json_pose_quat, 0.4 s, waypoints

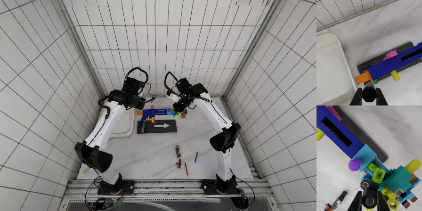R 397 -57 250, 26 28 -92, 73 -68 1, 18. L 392 168 313, 57 -18 -80, -36 -93 -4, 14. Camera -120 61 893, 65 0 -76, 0 -100 0
{"right": {"position": [0.397, -0.057, 0.250], "rotation": [0.075, -0.899, -0.393, -0.180], "gripper": 0.018}, "left": {"position": [0.392, 0.168, 0.313], "rotation": [0.037, 0.931, -0.179, 0.315], "gripper": 0.014}}

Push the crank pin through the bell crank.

{"right": {"position": [0.392, -0.052, 0.251], "rotation": [0.088, -0.898, -0.391, -0.183], "gripper": 0.000}, "left": {"position": [0.405, 0.180, 0.304], "rotation": [0.033, 0.935, -0.166, 0.312], "gripper": 0.000}}
